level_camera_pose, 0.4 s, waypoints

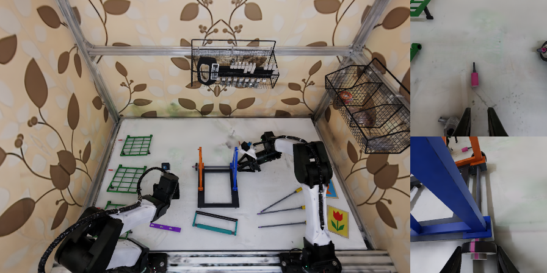R 159 875 534, -87 48 -13, 0 26 96, 38. L -160 848 426, -4 70 71, 100 1 5, 19. Camera 898, 0 77 63, 100 0 0
R540719383413548487500526596038 L460712356496570571600501505019

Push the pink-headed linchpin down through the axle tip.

R540719383413548487501527596036 L458710358491566575599501511018
